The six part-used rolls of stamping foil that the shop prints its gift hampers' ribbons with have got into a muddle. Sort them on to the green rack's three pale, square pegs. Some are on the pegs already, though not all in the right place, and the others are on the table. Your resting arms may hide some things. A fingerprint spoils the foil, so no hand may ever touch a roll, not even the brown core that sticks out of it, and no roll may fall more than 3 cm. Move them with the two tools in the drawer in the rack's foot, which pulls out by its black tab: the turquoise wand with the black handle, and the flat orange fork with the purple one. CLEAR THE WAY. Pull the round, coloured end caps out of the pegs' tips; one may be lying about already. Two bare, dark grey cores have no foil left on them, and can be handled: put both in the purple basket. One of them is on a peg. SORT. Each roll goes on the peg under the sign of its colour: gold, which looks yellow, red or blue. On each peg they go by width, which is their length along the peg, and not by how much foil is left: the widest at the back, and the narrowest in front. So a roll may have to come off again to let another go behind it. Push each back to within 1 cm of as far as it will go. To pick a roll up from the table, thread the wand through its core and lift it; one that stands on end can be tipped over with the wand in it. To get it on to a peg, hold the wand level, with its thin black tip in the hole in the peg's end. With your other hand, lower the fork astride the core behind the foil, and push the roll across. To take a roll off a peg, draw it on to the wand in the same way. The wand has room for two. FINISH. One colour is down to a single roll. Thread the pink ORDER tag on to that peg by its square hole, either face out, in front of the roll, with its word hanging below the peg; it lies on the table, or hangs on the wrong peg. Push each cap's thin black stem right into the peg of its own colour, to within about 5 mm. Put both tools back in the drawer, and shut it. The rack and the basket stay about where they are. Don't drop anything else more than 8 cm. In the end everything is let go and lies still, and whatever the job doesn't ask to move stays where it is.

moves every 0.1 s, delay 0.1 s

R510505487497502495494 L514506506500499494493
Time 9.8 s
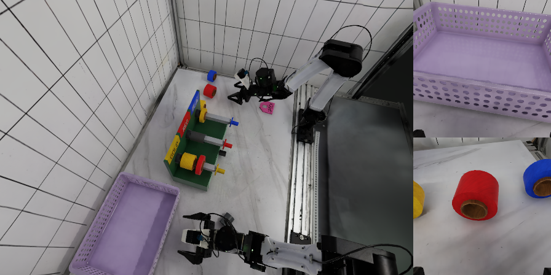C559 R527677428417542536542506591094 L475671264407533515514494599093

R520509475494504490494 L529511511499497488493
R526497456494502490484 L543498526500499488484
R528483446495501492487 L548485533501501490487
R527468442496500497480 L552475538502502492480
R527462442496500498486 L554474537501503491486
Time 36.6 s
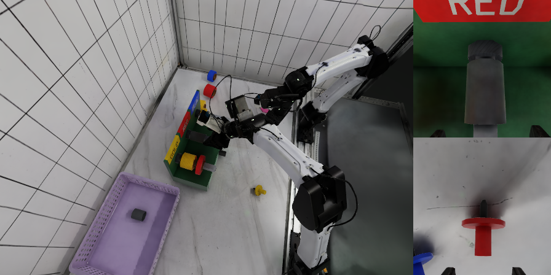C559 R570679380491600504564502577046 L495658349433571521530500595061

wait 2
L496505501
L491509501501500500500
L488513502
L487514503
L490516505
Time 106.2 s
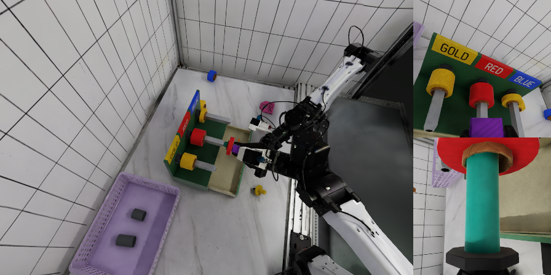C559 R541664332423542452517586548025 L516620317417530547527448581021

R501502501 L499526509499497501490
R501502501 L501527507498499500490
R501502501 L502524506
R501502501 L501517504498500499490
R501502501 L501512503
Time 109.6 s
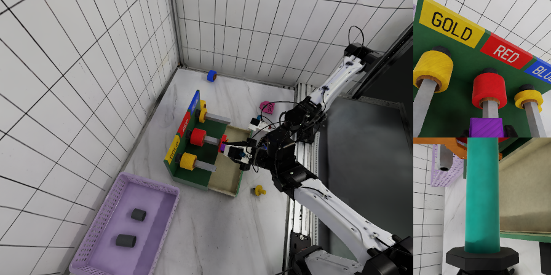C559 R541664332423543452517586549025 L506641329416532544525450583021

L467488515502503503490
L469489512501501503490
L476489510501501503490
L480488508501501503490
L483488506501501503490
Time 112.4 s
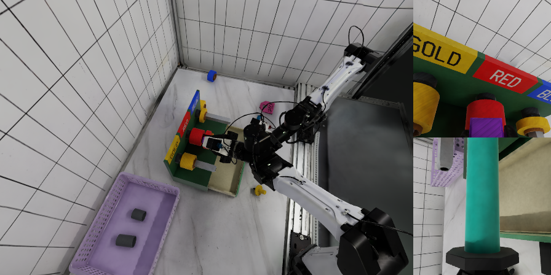C559 R541664332423543452517586549025 L494640335416530546527451583021

hold
R513504500501501499490 L504494493499500498490
R526508499501503498490 L508489487498501497490
R533507497501502499490 L506476479498501498490
R531503494501500500490 L504463473
R513490499499499506490 L498456471
R499481505498498510490 L495457473499500500490
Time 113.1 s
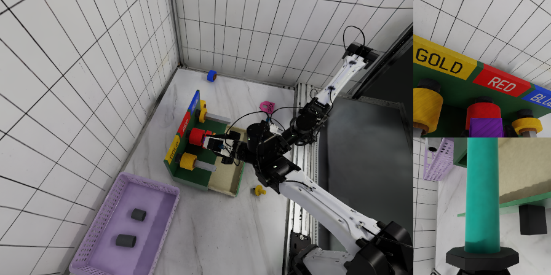C559 R552667331423545454518584551025 L494629329416529546527449581021

R490478518499497515490 L497471478498500499490
R485474526499495519490 L500484482496501498490
R481470538500496523490 L501500490495501498490
R478466545502497527490 L500507495495502498490
R475473551504499524490 L501508497495502498490
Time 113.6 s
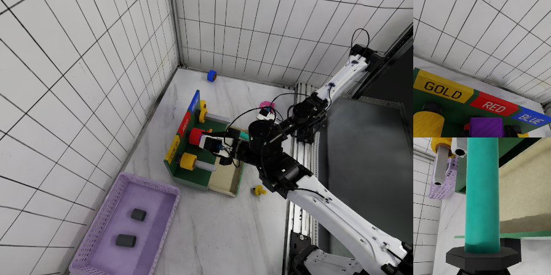C559 R546664351413534463511585552025 L492619325416528546527447581021

R473481553505500519490 L500507497496501498490
R470483556504501514490 L500507496496501498490
R467480556503501513490 L500506496496501499490
R469479551502499511490 L500506496496500499490
R469477547501497511490 L500506496496500499490
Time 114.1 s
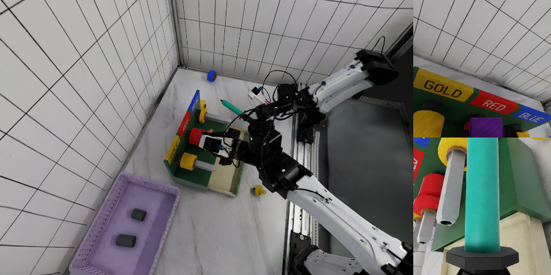C559 R536668380407532483519583553025 L492620325416528546527447581021

R471473538501495512490 L500505496497500499490
R474474532502494512490 L500504497
R480475518503493512490 L501502498
R483476510503492511490
R487475500503491511490
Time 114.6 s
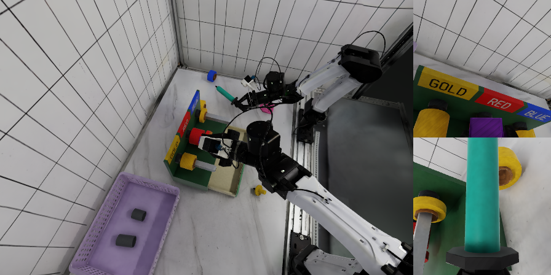C559 R529670401406532492525584548025 L492621324416530545526450582021

R489475495504491510490
R490475492504491510490
R490476492504492510490
R490476492504492510490
R490476493504492510490
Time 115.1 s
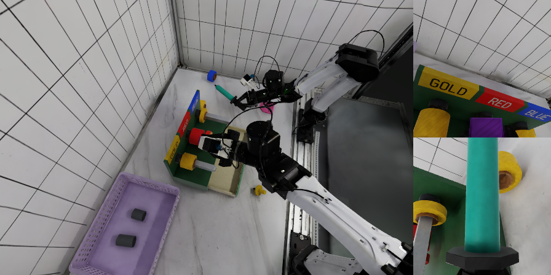C559 R528669401405531490522585548025 L492621324416531545526450582021

R492479494503493508490
R495487494502494506490
R498495496501497502490
hold
L500502501
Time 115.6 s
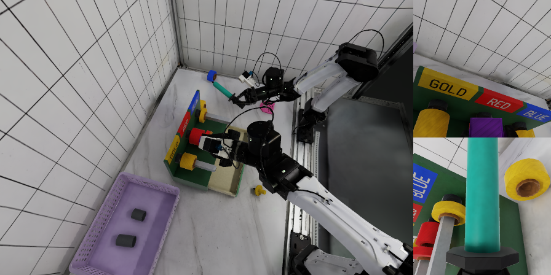C559 R526663399404523485512584552025 L492621324416530546527450582021

L500502500
hold
R501502501
hold
R501502501
R501502501
hold
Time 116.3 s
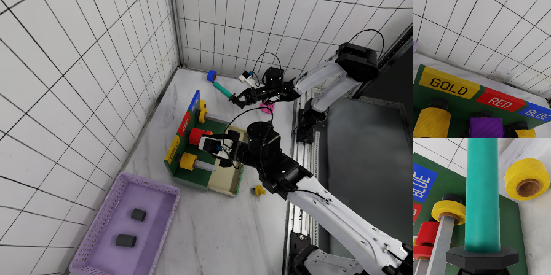C559 R526663399404524485513584552025 L492621324416530545526450582021

hold
hold
hold
hold
hold
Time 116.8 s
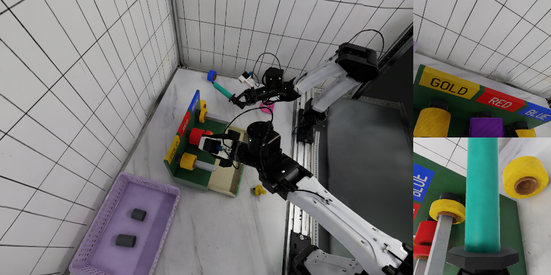C559 R526664399404525485513584552025 L492621324416530545526450582021

R509518497508495491490
R519536493515490482490
R524548487522485475490
R526554481524481471490
R524556483521480471490
R522556485518481471490
